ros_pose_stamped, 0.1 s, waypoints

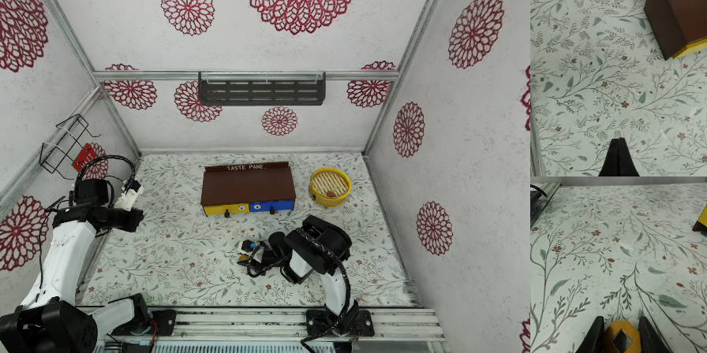R 203 6 22, 16 90 -40, 99 -17 1, 29. L 272 334 191, 50 -13 -85, -26 -97 0, 0. Camera -139 -87 894, 64 1 -77, 0 -100 -1
right_pose: {position: {x: 0.2033, y: 0.0062, z: 0.0222}, orientation: {x: -0.637, y: -0.541, z: -0.424, w: 0.350}}
right_gripper: {position: 0.0295}
left_pose: {position: {x: 0.2725, y: 0.3338, z: 0.1912}, orientation: {x: 0.954, y: -0.127, z: 0.269, w: 0.035}}
left_gripper: {position: 0.0000}

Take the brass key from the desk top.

right_pose: {position: {x: 0.2013, y: 0.0042, z: 0.0102}, orientation: {x: -0.642, y: -0.540, z: -0.419, w: 0.348}}
right_gripper: {position: 0.0184}
left_pose: {position: {x: 0.2715, y: 0.3342, z: 0.1907}, orientation: {x: 0.953, y: -0.126, z: 0.273, w: 0.033}}
